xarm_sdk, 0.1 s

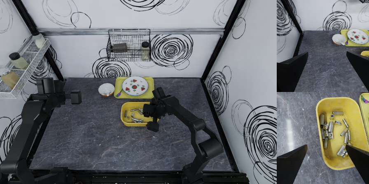R 318 -114 118, 16 43 -89, 98 -16 10, 86. L 355 307 301, 78 1 -63, 1 -100 -1, 86. Camera -135 -49 906, 64 -1 -77, -1 -100 0
right.set_servo_cartesian([318.3, -113.7, 118.3, 173.3, -26.7, 83.7])
right.set_gripper_position(850)
left.set_servo_cartesian([354.8, 306.7, 301.2, -178.9, -50.8, -0.5])
left.set_gripper_position(850)

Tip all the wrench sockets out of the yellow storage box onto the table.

right.set_servo_cartesian([305.4, -97.7, 102.3, 174.4, -26.3, 91.2])
left.set_servo_cartesian([354.8, 306.8, 301.5, -178.9, -50.9, -0.4])
